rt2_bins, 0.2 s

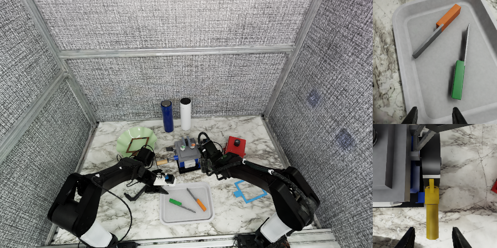R 337 -118 100, 55 9 -83, 17 -98 1, 39. L 230 83 73, -12 -64 -76, -97 25 -6, 36. Camera -124 6 885, 68 -3 -73, -5 -100 -1

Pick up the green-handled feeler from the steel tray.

0 128 128 128 128 128 128 145 121 124 124 122 134 116 159
